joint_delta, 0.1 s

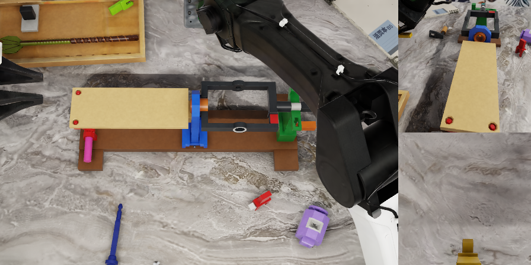R joints 33 133 113 -36 21 25, 523 -49 93, 63 -2 -78, 0 -100 3, 14. L joints 14 107 72 -75 74 111, 321 215 165, 13 -96 -26, -99 -14 1, 28. Camera -4 -6 834, 36 -2 -93, 1 -100 3

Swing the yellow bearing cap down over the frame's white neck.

R497426442456468507486 L500500500500500500501
